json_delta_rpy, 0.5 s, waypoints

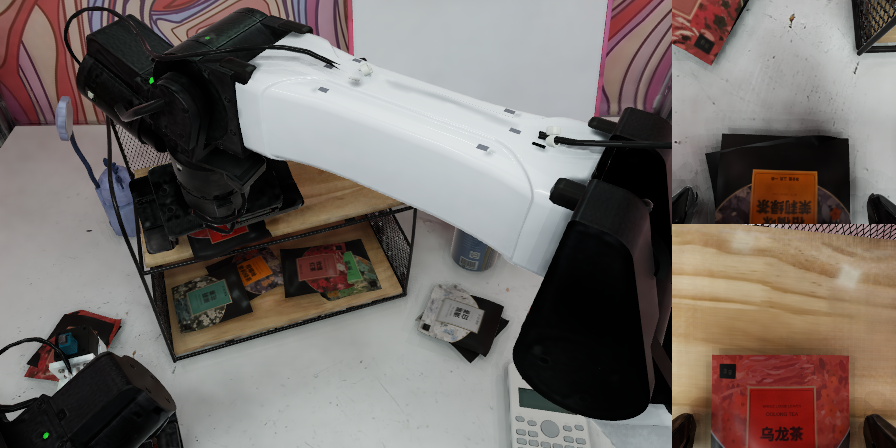R 332 113 181, 47 15 -87, 37 -93 4, 93. L 167 218 24, 52 7 -85, 22 -97 6, 93. Camera -65 -5 572, 70 1 -71, -1 -100 -2

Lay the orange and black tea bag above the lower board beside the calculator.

{"right": {"position": {"x": 2.1, "y": 3.1, "z": -0.6}, "rotation": {"roll": 0.7, "pitch": -0.4, "yaw": 0.0}, "grip": 1.00}, "left": {"position": {"x": -0.3, "y": 0.4, "z": -0.2}, "rotation": {"roll": 0.1, "pitch": 0.1, "yaw": 0.0}, "grip": 1.00}}
